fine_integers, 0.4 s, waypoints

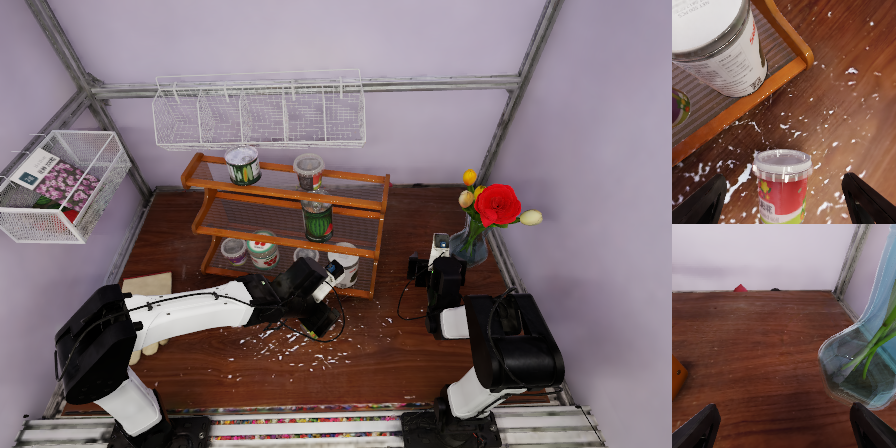R 383 -331 105, 93 -16 -34, -15 -99 7, 92. L 248 -38 109, 37 -42 -83, -76 -65 -1, 86. Camera -143 -65 871, 65 -1 -76, -2 -100 0
38340,-33115,10496,24611,-1297,17126,9200,24824,-3813,10852,25445,-11705,7854,8611

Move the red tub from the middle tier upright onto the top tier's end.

38344,-33119,10512,24606,-1299,17132,9200,24078,-2754,9211,27949,-12892,2050,8642
